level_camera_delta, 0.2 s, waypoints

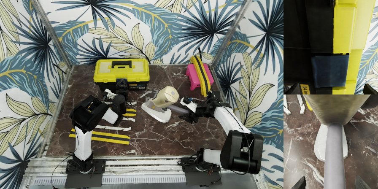R 242 775 403, -70 64 31, 42 3 91, 67. L -109 759 582, -2 2 100, 2 -100 2, 86. Camera 891, 1 83 56, 100 -1 0

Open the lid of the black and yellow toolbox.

R506500489496499495509 L500500510499501500500
